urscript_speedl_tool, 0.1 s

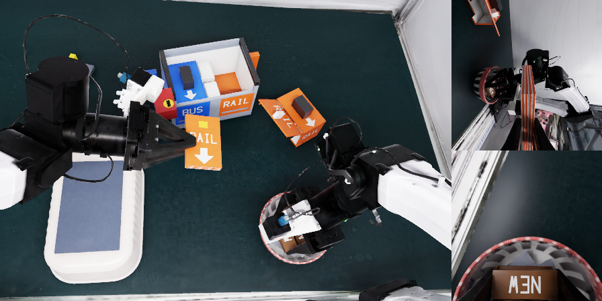R 168 660 158, -48 86 -20, -37 0 93, 59. L -15 501 252, 98 21 4, 21 -98 1, 10. Camera 714, 8 90 44, 100 -9 0

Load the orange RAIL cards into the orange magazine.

speedl(in_tool([0.002, -0.003, 0.001, -0.03, 0.00, 0.04]), a=5) # right
rq_move(189) # right
speedl(in_tool([0.000, 0.000, 0.000, 0.00, 0.00, 0.00]), a=5) # left
rq_move(255) # left
